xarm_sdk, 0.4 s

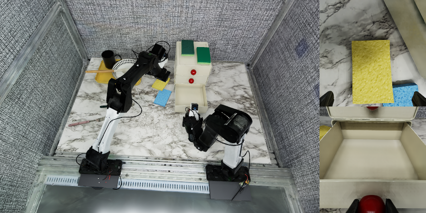R 318 -142 45, 95 0 -31, 0 -100 1, 31. L 532 45 93, 37 -20 -91, -46 -89 1, 92. Camera -200 6 900, 54 3 -84, 5 -100 0
right.set_servo_cartesian([317.7, -142.0, 45.0, 178.5, -71.9, 1.4])
right.set_gripper_position(280)
left.set_servo_cartesian([531.6, 44.9, 92.5, 179.2, -25.0, -26.7])
left.set_gripper_position(844)

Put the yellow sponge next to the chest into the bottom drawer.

right.set_gripper_position(0)
left.set_servo_cartesian([532.8, 49.9, 85.9, 179.5, -24.2, -25.3])
left.set_gripper_position(850)
